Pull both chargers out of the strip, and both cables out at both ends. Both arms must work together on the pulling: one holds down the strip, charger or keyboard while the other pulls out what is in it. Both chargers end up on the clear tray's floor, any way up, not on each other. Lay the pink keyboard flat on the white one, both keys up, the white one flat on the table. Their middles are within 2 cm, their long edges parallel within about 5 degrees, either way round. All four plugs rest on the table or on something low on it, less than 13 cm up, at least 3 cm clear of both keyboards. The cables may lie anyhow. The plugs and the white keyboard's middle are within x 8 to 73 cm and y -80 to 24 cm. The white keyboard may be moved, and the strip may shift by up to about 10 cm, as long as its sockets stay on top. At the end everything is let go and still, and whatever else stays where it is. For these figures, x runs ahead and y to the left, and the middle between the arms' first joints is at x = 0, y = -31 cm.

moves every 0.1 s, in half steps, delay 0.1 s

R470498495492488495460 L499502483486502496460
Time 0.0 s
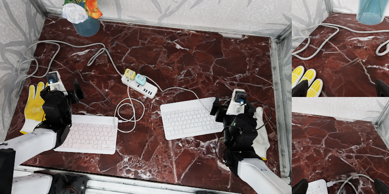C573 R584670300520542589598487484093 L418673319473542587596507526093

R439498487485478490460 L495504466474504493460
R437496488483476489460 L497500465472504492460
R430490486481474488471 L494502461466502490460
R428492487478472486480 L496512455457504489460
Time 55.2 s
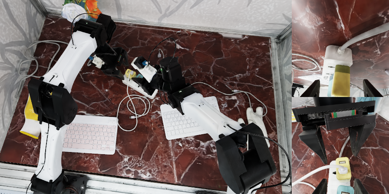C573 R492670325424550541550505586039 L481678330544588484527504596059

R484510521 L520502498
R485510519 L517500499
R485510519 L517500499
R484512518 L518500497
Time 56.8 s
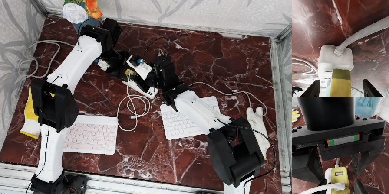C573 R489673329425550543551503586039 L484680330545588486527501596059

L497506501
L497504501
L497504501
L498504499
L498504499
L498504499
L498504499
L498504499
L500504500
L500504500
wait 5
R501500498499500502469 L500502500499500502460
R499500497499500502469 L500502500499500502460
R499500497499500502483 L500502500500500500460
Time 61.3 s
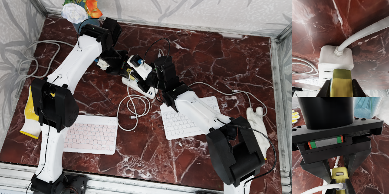C573 R489673329424548544551503586014 L484680330544589486527501596028

R487394509528496516490 L491522499
R487396509528496516490 L491522499
R489398510526496514490 L493522500
R485400512526496514490 L493522500
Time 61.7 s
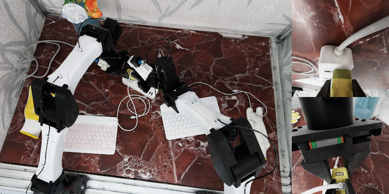C573 R489672329424548544552503586013 L485680329545588485528502596028

R484404514526496514490 L493522500498500506490
R487426513521496511490 L493522500498500506490
R500530507496502495490 L493520500498500506490
R512636503470506481490 L493520500498500506490
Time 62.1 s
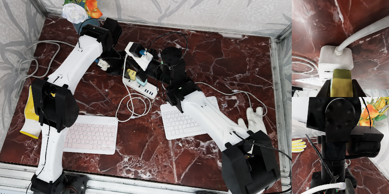C573 R485637331415518550548485587013 L484680329544588486528502596028

R516672501458508476490 L493520500498500506490
R514660500460508477490 L493520500498500506490
R514624497467506481490 L493520500498500506490
R511574498478506486490 L493520500498500506490
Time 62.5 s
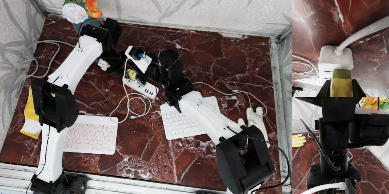C573 R486655331418531548549493587013 L484680329544588486528502596028

R508532498488504492490 L493520500
R506510499495502497490 L493520500498500506490
L493520500498500506490
L490520501498500506490
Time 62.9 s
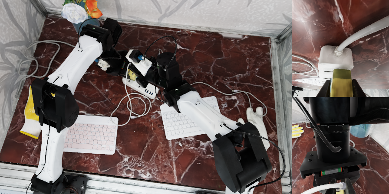C573 R487659331420537548550495587013 L484680329544588486528502596028

R498496499 L492520502498500506490
R498494499 L493520500498500506490
R497494501 L493520500
R499494502 L493520500
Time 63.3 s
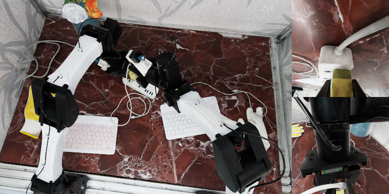C573 R487660331420537548550496587013 L484680329544588486528502596028

R528504494492510495490 L497510501499500502490
R557512489483520489490 L503498499501500498490
R579518480475530484490 L503500499
R593504481473534483490
R595494489476538482490
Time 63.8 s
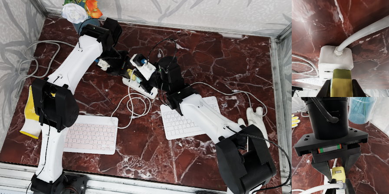C573 R495666327429549550558501582013 L484680329544588486528502596028

R595498489473538483490
R594518498471540482490
R594532508470540481490
R586538529470536483490
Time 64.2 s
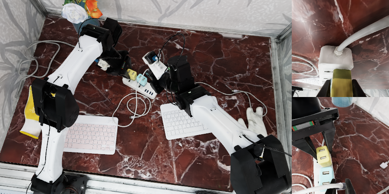C573 R509669327444562554571503570013 L485680329544588486528502596028

R575534546474534486490
R559532559480530487490
R554550556477526488490
R554560553475526487490
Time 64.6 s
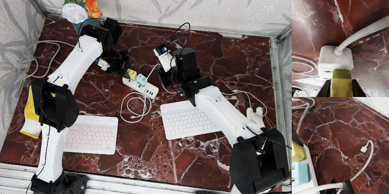C573 R519673335456571555581504559013 L485680329544588486528502596028

R554558556477526488490
R552550552479524489490
R544542542482522491490
R538538534484518492490
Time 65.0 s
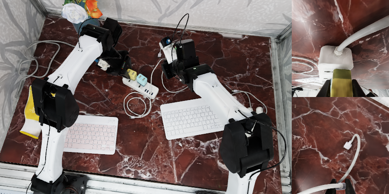C573 R526680344467578552587504550013 L485680329545588486528502596028

R532534525485516493490
R526530519486514496490
R519522512489510498490
R515522507492508497490
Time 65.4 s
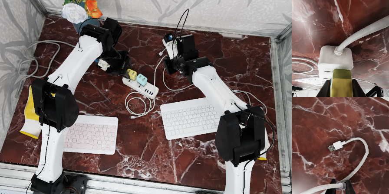C573 R529684348471582550589504545013 L485680329545588486528502596028

R510520504494506498490
R507522504496506500490
R506524506497506501490
R506524506497506501490
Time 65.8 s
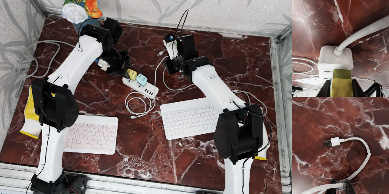C573 R530687347473583548590504544013 L485680329545588486528502596028

R506522509
R505518508
R504512509
R505506510
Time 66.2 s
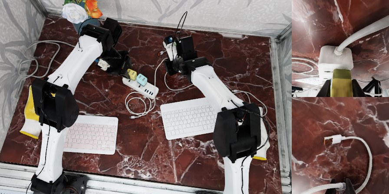C573 R530689347473584547590504544013 L485680329545588486528502596028

R504504509
R505506508
R505506508
R505504508
R504504505
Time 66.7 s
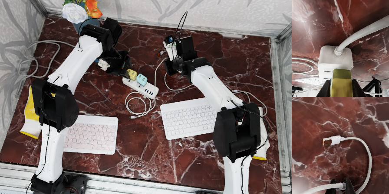C573 R530690348473584548590504543013 L485680329545588486528502596028

R502500504
R500496504
R498494503
R498494503
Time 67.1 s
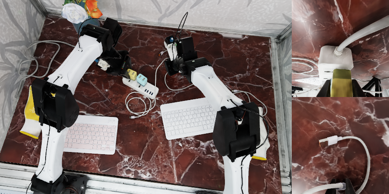C573 R531690348474584548591505542013 L485680329545588486528502596028

R499496502
hold
hold
hold
R500500500500500500527
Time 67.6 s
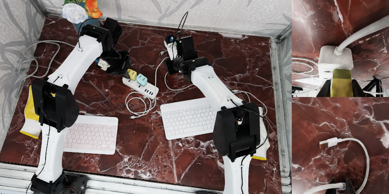C573 R531690348474584548591504542013 L485680329545588486528502596028

R500500500500500500527
R500500500500500500521
hold
hold
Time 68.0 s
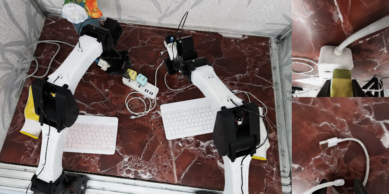C573 R531690348474584548591504542039 L485680329545588486528502596028

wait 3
R500460500
R500422500
R493398488499504502461
R487388475497508505461
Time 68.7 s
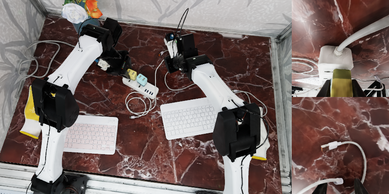C573 R530684350474583549591504542018 L485680329545588486528502596028

R473406445492520512482
R459416431493530519500
R460436439494526517500
R454454435493530519500
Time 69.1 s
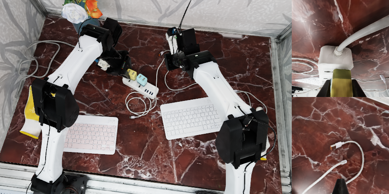C573 R526674343474583549594511532000 L485680329545588486528502596028

R456466434493536522500
R469474440493532519500
R463458443496536521500
R454446445501538524500
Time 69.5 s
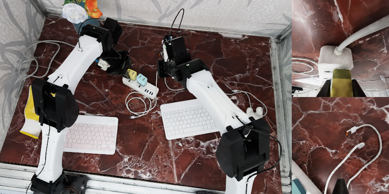C573 R520674335474584547596519518000 L485680329545588486528502596028

R465450451502534520500
R459450445499536523500
R457452444498540525500
R472462451497534519500
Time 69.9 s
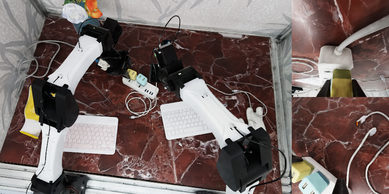C573 R512671326474583549595530500000 L485680329545588486528502596028

R464464444498538522500
R462466440497542524500
R462478433494548527500
R455482433495552530500
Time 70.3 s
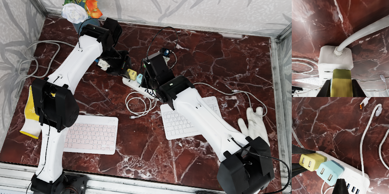C573 R504669317474582550590539483000 L485680329545588486528502596028

R462494445495552530500
R466502457495554530500
R472506477497546524500
R474508493499540521500
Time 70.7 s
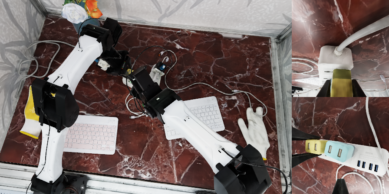C573 R496671310475582552580548464000 L485680329545588486528502596028

R478518512500528514500
R477530528500520507500
R474534540501512503500
R473530547502508501500
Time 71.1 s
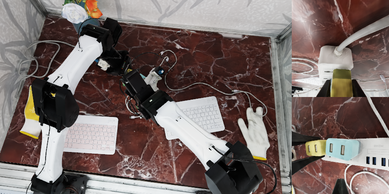C573 R491676313476581554570553452000 L485680329545588486528502596028

R485516531
R496506514
R500512512
R496524521
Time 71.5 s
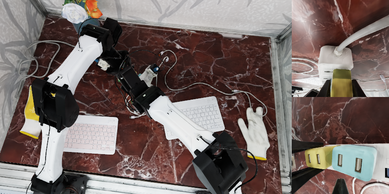C573 R488678317475580554569554452000 L485680329545588486528502596028

R496534521
R501538513
R506534506
R505528503
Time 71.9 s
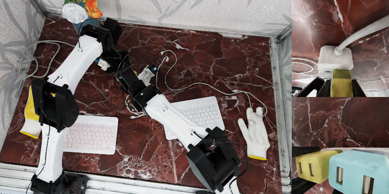C573 R486683319475580555569554452000 L485680329545588486528502596028

R506530502
R509540496
R513538494497500493500
R515534491495500492500
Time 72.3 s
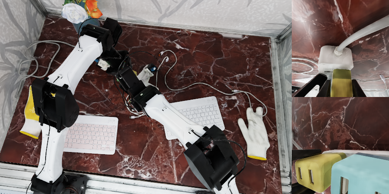C573 R485684321473578557568557453000 L485680329545588486528502596028

R516534489494500491500
R517534487494500491500
R517534487494500491500
R519534486494500491500
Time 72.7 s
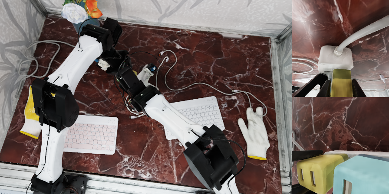C573 R484684321473577557567558454000 L485680329545588486528502596028

R525546476488500485500
R533560464481500481500
R540568456476500478500
R543576451473500476500
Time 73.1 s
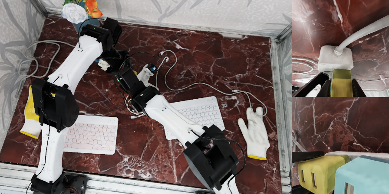C573 R484684322473576559567559454000 L485680330545588486528501596028

R546582446469500473500
R546582446469500473500
R548586443468500472500
R551592438466500471500
R555596436464500470500
R557600432463500469500
R560604429462500466500
R561608427460500465500
R561608427460500465500
R561606427460500465500
R561606427460500465500
R561606427460500465500
R561606427460500465500
R561606427460500465500
R561606427460500465500
R561606427460500465500
R561606427460500465500 L506488499502500497490
R561606427460500465500 L509474501503500492490
R561606427460500465500 L513464501505500489490
R561606427460500465500 L517454504506500487490
R561606427460500465500 L517450504509500487490
R561606427459500467500 L518444505510500485490
R561606427459500467500 L520438506511500483490
R561608427459500467500 L521432504511500483490
R559606426459500467500 L521426504510500480490
R559606426459500467500 L521420504511500479490
R561606427459500467500 L521412504514500478490
R559606426459498467500 L522406502515502476490
R559606426459498467500 L514398500516502475490
R558606428459498467500 L509390496517502473490
R558606428459498467500 L503384492517502470490
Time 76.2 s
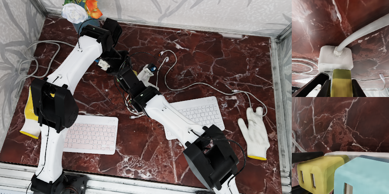C573 R485684322474577558567558454000 L485680329546588487529499596028

R558606428459498467500 L495376490517502470490
R558604428461498468500 L496376491513500473490
R557604429461498468500 L498378492513500475490
R559606431461500468500 L503378492511500476490
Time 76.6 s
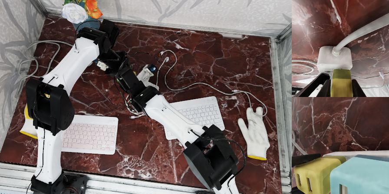C573 R485684322474577558567558454000 L484680329548587489529496596027

R557604429461500468500 L504378490511500476490
R557604429461500468500 L504378490510500478490
R557604429461500468500 L504378490510500478490
R557604429461500468500 L505380492510500478490
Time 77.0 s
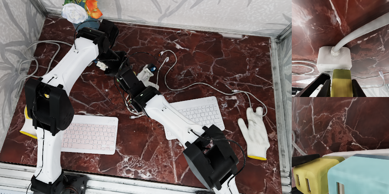C573 R484684322473577558567558454000 L483680329548587489529496596027

R559606431461500468500 L513382491511500476490
R561608430461500468500 L521386492512502477490
R567612429459500467500 L527396491512502477490
R562604433463500469500 L521454501511502490490
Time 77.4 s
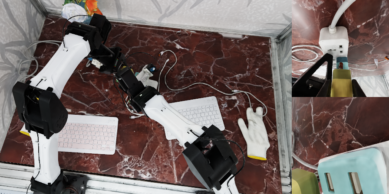C573 R484684321474577558568557454000 L483659328559581494527487595027

R562604433463500469500 L508542505
R562604433463500469500 L501590510489500514490
R562604433463500469500 L497590512489500514490
R562604433463500469500 L496572510492500512490
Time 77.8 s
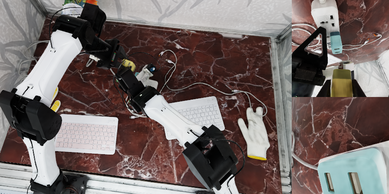C573 R484684321474577558568557454000 L484658328560580494527487595027

R562604433463500469500 L496544507499500509490
R562604433463500469500 L497514505503500507490
R562604433463500469500 L498498506
R562604433463500469500 L500492504
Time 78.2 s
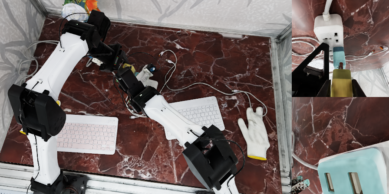C573 R484684321474577558568557454000 L483665328557582493528489595027

R562604433463500469500 L501492503
R562604433463500469500 L501490503
R562604433463500469500 L501490503
R562604433463500469500 L502492501
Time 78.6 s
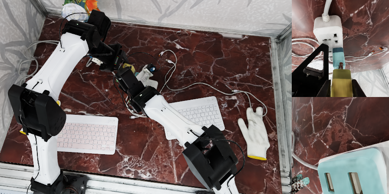C573 R484684321474577558568557454000 L483664329556582494528488595027

R562604433463500469500 L501496498
R562604433463500469500
R562604433463500469500
R553578439468500472500 L469470478
R546552446473500476500 L439440459
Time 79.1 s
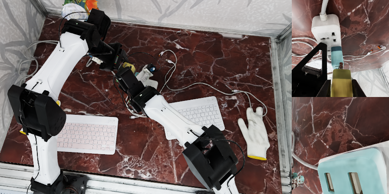C573 R484684321474577558568557454000 L483664329556582493528489595027

R537528453477500480500 L419420453508504505490
R531504458482500484500 L407402460520506510490
R530484460487500487500 L412410482533510516490
R528464463491500492500 L420432492537514524490
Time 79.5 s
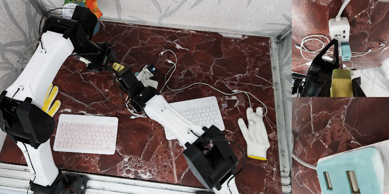C573 R485684320475579556569555453000 L472652324554584499529483594027

R527452465494500494500 L422452500537518531490
R527440469499500497500 L419458505538518536490
R528428475 L414450509541518540490
R527416479508500505500 L409438513545516541490
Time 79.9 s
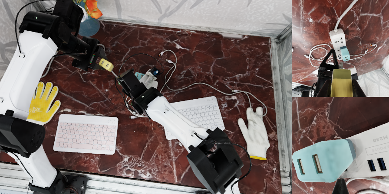C573 R490685314480584551571548449000 L462646325541591509539474588027

R531410482512500508500 L407426512545516541490
R532410483513500509500 L404418512546516543490
R520422491512498508500 L427436510536512533490
R516426494513498509500 L427438506532512535490
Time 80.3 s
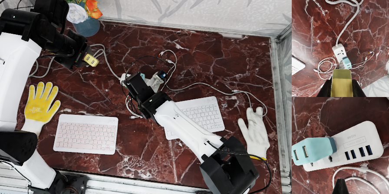C573 R496681310481584551571548448000 L452638326528594521549467581027

R517428492513496509500 L424436504533510538490
R516432489512496508500 L433442505529508533490
R504430500512496510500 L425428502532508535490
R492434509512496510500 L422420500533508538490
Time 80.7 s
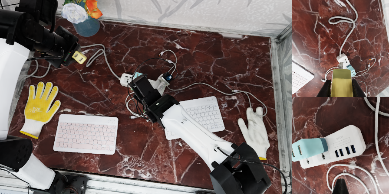C573 R501678308481584551571548448000 L443632327515594531558466574027

R488444507511496509500 L429428500530506535490
R488446504511496509500 L425422495529506537490
R487446506511496509500 L420420492529504540490
R487448506511496509500 L424424492526504538490
